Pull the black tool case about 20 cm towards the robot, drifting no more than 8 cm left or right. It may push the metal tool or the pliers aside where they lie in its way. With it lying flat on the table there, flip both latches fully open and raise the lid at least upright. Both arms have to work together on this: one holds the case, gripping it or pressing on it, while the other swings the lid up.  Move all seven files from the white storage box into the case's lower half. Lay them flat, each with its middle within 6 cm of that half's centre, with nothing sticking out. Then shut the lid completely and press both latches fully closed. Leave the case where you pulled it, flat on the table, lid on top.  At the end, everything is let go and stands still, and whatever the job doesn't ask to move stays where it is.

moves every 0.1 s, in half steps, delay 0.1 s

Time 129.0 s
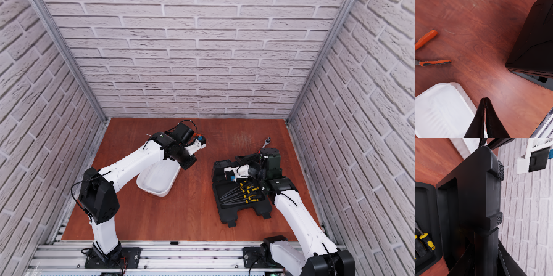C552 R535679358451553570488417554023 L487692363533591524561499421000

R501498497
R501498497
hold
hold
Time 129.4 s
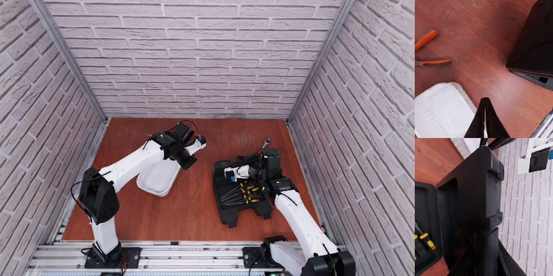C552 R535679358451553569488417555023 L487692363533591524561499421000

hold
hold
hold
R499498507494500502514
R497498514490500502506
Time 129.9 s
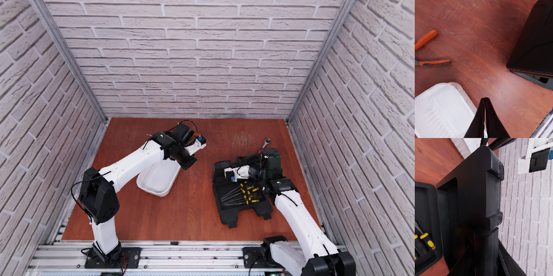C552 R535679357451553569488417555025 L487692363533591524561499421000

R497500523483498501500
R495504533481498497500
R494502537481496497500
R496500537483496496500
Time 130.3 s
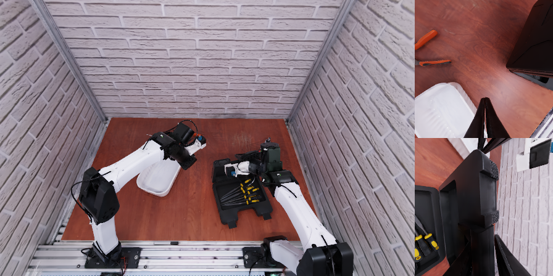C552 R535679359450559563489423563029 L487692363533591524561499421000

R498498536485496496500
R497498534487496495500
R499496527496496495500
R499494522
